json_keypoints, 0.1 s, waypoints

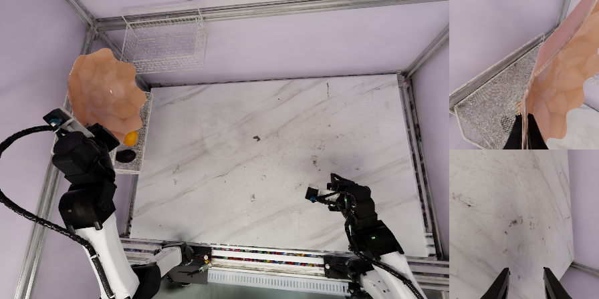R 280 -218 134, 71 18 -68, 70 -17 69, 36. L 347 446 468, 72 59 -38, 62 -78 -4, 4. Camera 146 -1 977, 27 17 -95, 5 -99 -16
{"right": {"points": [195.0, -239.9, 215.8, 260.8, -213.2, 115.2, 299.9, -222.5, 153.6]}, "left": {"points": [261.5, 375.0, 513.2, 354.8, 436.2, 467.5, 339.9, 455.0, 468.4]}}

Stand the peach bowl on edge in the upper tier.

{"right": {"points": [195.5, -240.7, 215.3, 260.6, -213.7, 114.2, 300.3, -222.6, 153.0]}, "left": {"points": [247.3, 375.2, 531.0, 341.3, 441.1, 494.4, 328.4, 456.4, 494.4]}}
